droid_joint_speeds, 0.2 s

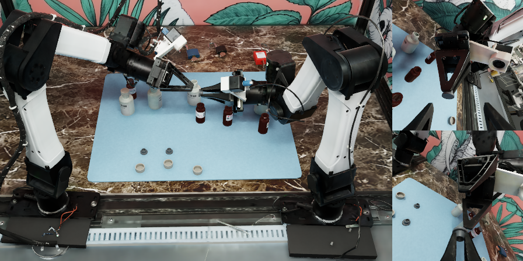R joints 23 96 25 63 -65 -45, 241 -31 145, 3 100 -7, 80 2 59, 10. L joints -25 91 52 -10 68 1, 238 14 168, -20 -94 -28, -71 -6 71, 62. Camera -576 -33 862, 69 2 -72, 3 -100 0

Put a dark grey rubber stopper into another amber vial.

[0.10, 0.02, 0.06, 0.00, 0.11, 0.02, 1.00, 0.01, -0.02, -0.01, -0.01, -0.02, 0.01, 0.46]
